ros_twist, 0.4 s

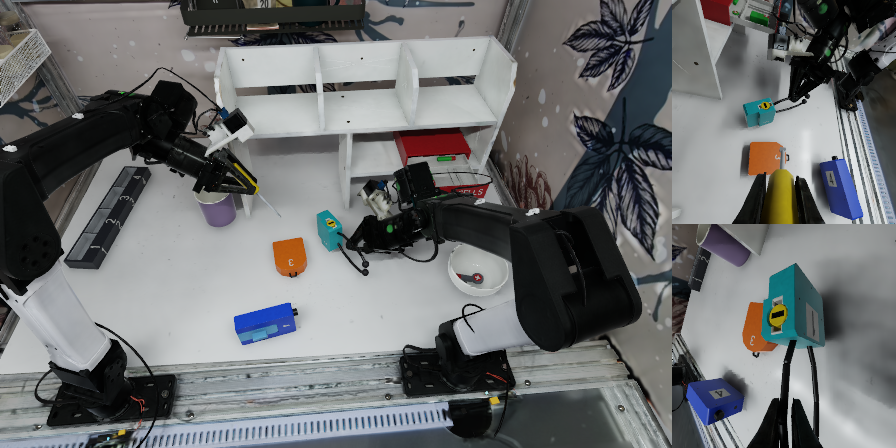R 245 -138 92, 26 70 -66, 35 -71 -61, 6. L 299 55 224, -11 -82 -57, -95 -8 29, 19. Camera -227 -69 712, 65 -5 -76, -8 -100 -1

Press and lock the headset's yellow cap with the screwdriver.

right_twist: {linear: {x: 0.071, y: 0.054, z: -0.016}, angular: {x: -0.02, y: 0.00, z: -0.35}}
right_gripper: {position: 0.000}
left_twist: {linear: {x: 0.001, y: -0.001, z: 0.001}, angular: {x: -0.01, y: 0.00, z: 0.00}}
left_gripper: {position: 0.000}
